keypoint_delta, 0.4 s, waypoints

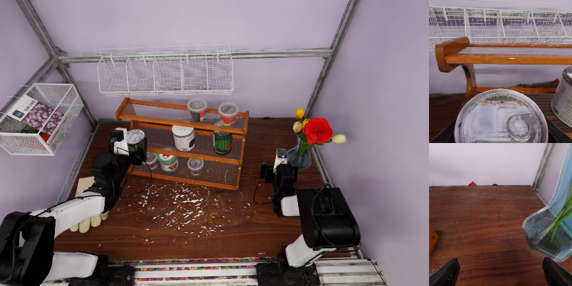R 255 766 532, 14 34 93, 99 -7 -13, 92. L -296 626 545, 17 4 98, 99 0 -17, 72. Camera 871, 0 76 65, 100 0 0

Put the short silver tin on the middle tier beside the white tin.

R500500500 L510514555495497500505497499
